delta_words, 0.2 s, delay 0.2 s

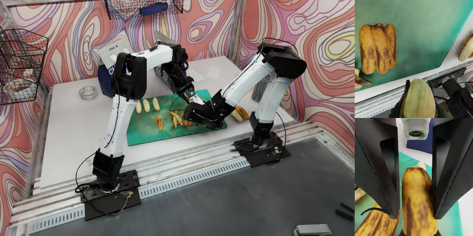R 81 625 758, -21 38 90, 84 -40 37, 24. L 56 594 772, 50 84 -21, 83 -41 37, 31. Camera 709, -1 67 74, 100 1 0

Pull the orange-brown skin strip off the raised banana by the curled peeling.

R tipaway 0 close 1 L up 4 tipaway 1 open 1
